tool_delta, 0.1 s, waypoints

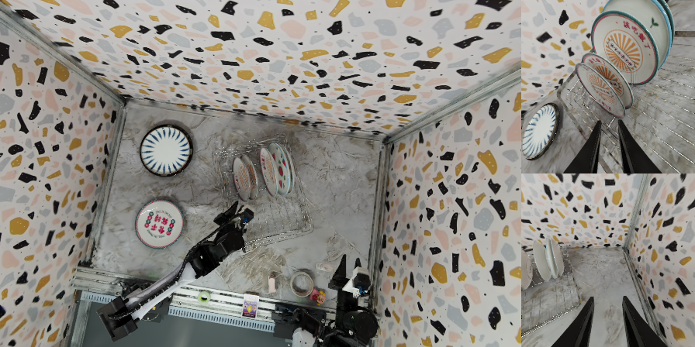R 268 823 -161, 25 38 89, 97 -4 -25, 36. L -82 952 2, 29 55 78, 75 38 -55, 22. Camera 1119, 0 99 12, 100 0 0

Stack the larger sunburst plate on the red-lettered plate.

R500500500500500500501 L535529509505509474499
